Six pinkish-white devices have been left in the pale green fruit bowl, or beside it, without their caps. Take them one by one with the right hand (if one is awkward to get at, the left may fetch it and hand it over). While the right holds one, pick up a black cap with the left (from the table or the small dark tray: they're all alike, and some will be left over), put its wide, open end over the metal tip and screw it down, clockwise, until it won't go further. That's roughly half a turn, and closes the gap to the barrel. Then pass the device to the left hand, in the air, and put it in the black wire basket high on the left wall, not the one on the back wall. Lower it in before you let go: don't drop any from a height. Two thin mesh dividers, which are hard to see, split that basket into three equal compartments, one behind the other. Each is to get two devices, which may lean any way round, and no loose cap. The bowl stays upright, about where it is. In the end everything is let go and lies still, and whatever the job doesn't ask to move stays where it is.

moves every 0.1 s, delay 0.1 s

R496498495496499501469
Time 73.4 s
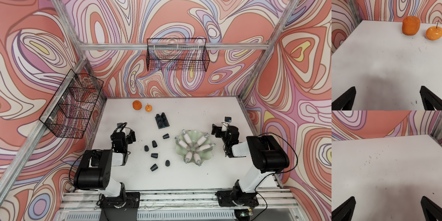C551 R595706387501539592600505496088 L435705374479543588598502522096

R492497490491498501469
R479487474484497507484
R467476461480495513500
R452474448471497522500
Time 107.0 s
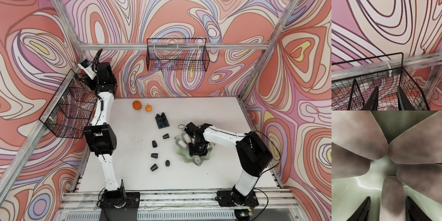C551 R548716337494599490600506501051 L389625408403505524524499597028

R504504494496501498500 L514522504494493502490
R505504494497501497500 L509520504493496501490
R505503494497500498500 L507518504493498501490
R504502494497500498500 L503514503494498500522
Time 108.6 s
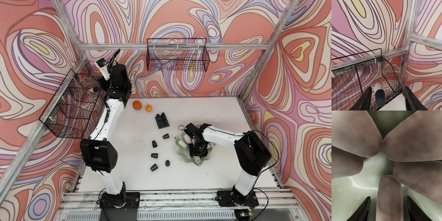C551 R549717335497599487600503501051 L423614397421507561561491579048

L571564460498535470507
L568572457493531466500
L568576453490529464500
L567574449486525462500
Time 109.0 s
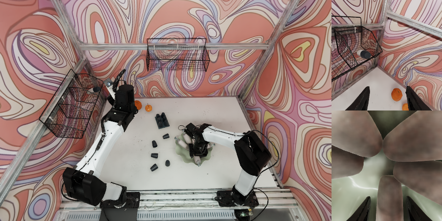C551 R549717335497599487600503501051 L446633380456528585578466552054

L566573446482522461500
L564570445477518461500
L563571442473516461500
L562571441469512463500
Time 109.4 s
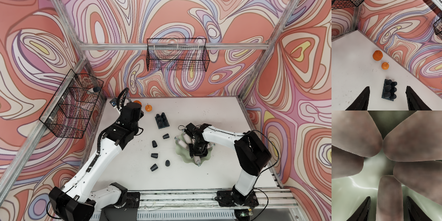C551 R549717335497599487600503501051 L464647366487548586572444542054

L561571438465509465500
L561574439460504469500
L560578439455501473500
L560575440453497477500
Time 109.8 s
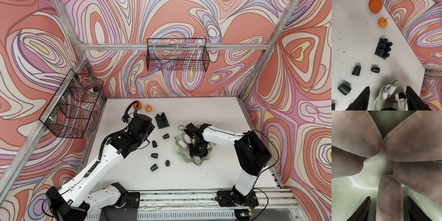C551 R549717335497599487600503501050 L487667348519575564553437557054

L559570439453495480500
L554567440454492487500
L548566442456490493500
L528573455462491506500
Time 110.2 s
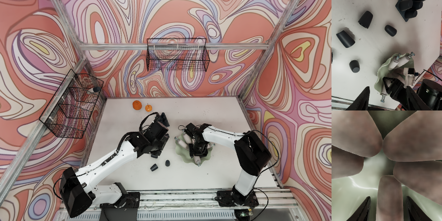C551 R549717335497599487600503501050 L504684335531589535542454578054

L511577467468493516500
L497562478477496518500
L492546482483498515500
L492523484490499510500
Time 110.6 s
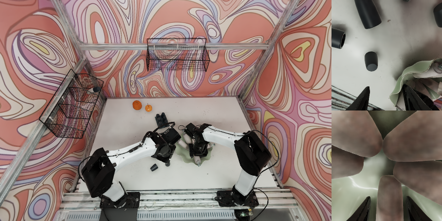C551 R549717335497599487600503501050 L508704330518597513541480589054

L492512486493500507500
L491509486493501507500
L491510486493501507500
L491510486493501507500
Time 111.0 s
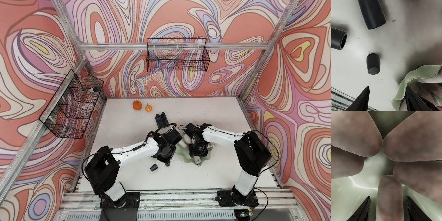C551 R549717335497599487600503501050 L509704330518597513541481589054

L491509486494501507500
L491508487494501507500
L492505490495500505500
L493503494497500504500
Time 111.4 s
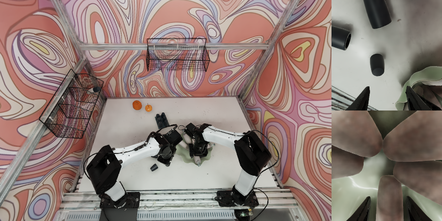C551 R549717335497599487600503501050 L507706328515599509542486590054

L496500497
hold
hold
L501499501
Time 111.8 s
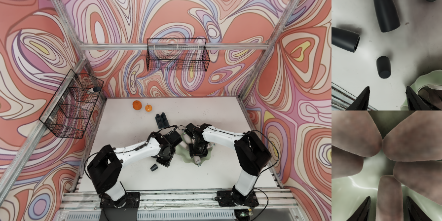C551 R549717335497599486600503501050 L506706326513599507542488590054

L502499502
L502499502
L501499502
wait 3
R500500500500500500460 L502508502499500502500
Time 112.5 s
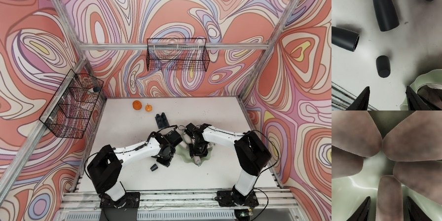C551 R549717335497599486600503501050 L506706327513599507542488590054

R500500500500500500460 L504515504497500504500
R500499500500500500469 L504524503495500507500
R500500500500500500469 L502528502494500508500
R500500500500500500469 L500526501495500507500
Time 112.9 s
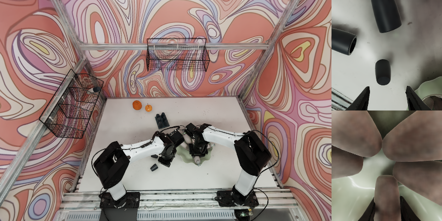C551 R549717335497599486600503501032 L507713327506600502543496590054

L499522500495500506500
R502491500504501503490 L500513501497500503500
R503483500507502505490 L500505501
R498465505514506512490 L497501499499500501460
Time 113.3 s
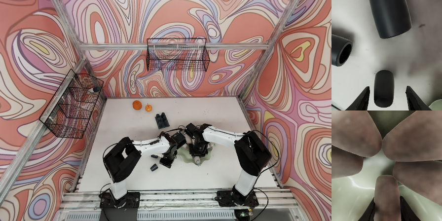C551 R549717335496599488600504501032 L507718327501600498543501590054

R492447512519510517490 L494501496499500501460
R472432538524524526490 L494501497499500501466
R456427558526537533490 L494501497499500501471
R445446572518548536490 L494491496502500498471
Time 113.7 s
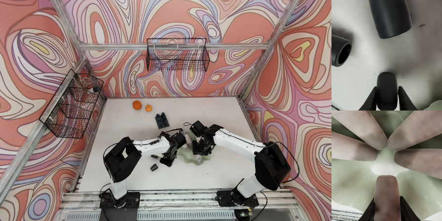C551 R544701342475596511595526482032 L507718327501600498543501590031

R438461579511554538490 L493480496504500495471
R437465581505554542490 L495462496508500489490
R438464582503553545490 L498448499512500484490
R443460577503547545490 L500437509518498476490
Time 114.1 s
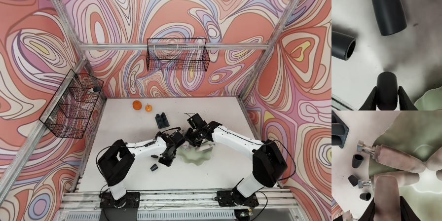C551 R531699358461588527568548444032 L507709327511599506542490590031

R446455574504543545490 L501433519522497470490
R459459558505530535490 L494428531527492464490
R471465543505520525490 L489422543532489460490
R481467529507511517490 L483418546537488459490
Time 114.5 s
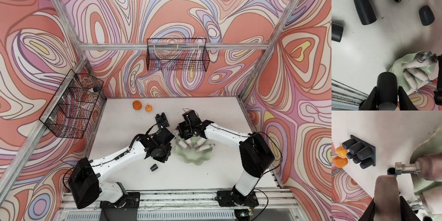C551 R520698371450577540530558425032 L504687334539586532526456586031

R486467523508507512490 L482413547541488460490
R488469520509504510490 L488427546537490467490
R489470519509503508490 L494441547533491473490
R489470518509502508490 L508477537519496485490
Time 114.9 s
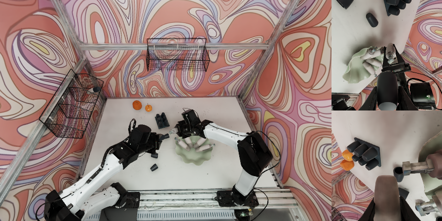C551 R519697372449576541524558423032 L497669347555555563494427568031

R490470518510501508490 L516504525507500494490
R491474516509501507490 L515506515503502496490
R494481511507501505490 L509498509504502496490
R497487507504500503490 L505487505507502494490
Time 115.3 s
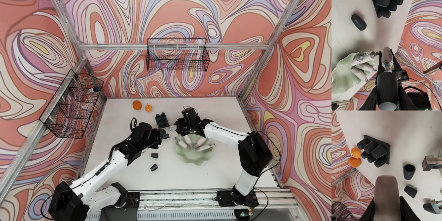C551 R517691376446570547520565426032 L500673352554554564493427568031

R499492503 L504485505507501494490
R500495501 L504486504507501495490
R500497500 L503488503506501496490
R500498499 L502489503506501496490
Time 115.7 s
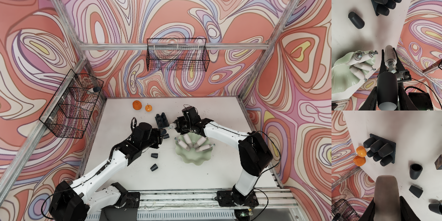C551 R517690377445569548519566427032 L500672353556552565491426566031

R500498499 L502489502505501497490
R500498499 L501491502504501498490
R501498499 L501494501
R500498499 L500498501
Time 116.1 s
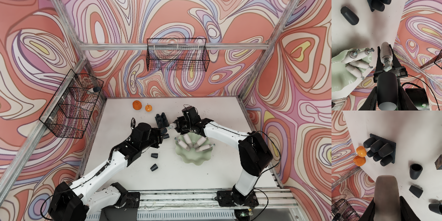C551 R517690377445569548519566427032 L501670353558548566490424564031

R500498499
hold
hold
hold
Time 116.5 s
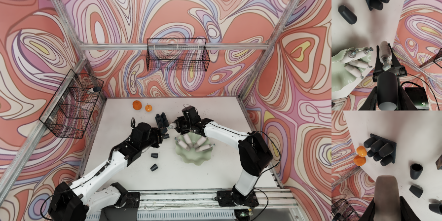C551 R517690377445569548519566427032 L501670353558548566490423564031

hold
L505497505499500500505
L511494511
L514499515497500501500
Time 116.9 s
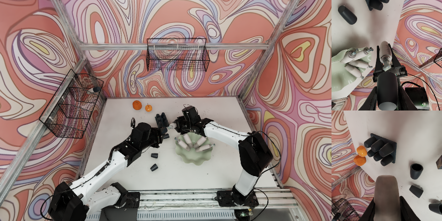C551 R517690377445568548519566428032 L502670354558548566491424564031

L516505517496500502500
L511509512496500502500
L508510508496500502500
L506503505
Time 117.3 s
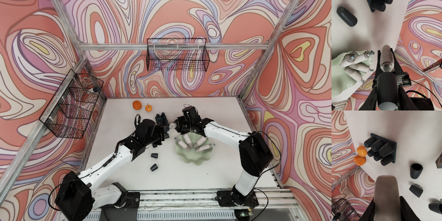C551 R517690377445569548519566427032 L504674357556553563494427568031

L505498504
L505495504
L505495504
L505495504
L505495503
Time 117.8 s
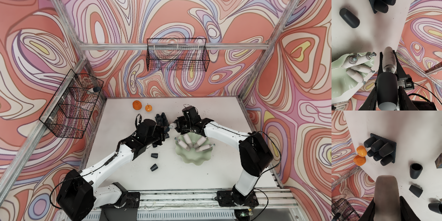C551 R517690377445569548519566427032 L505674358556554563494427568031

L504496502
L503498501
L502501500
L501502499
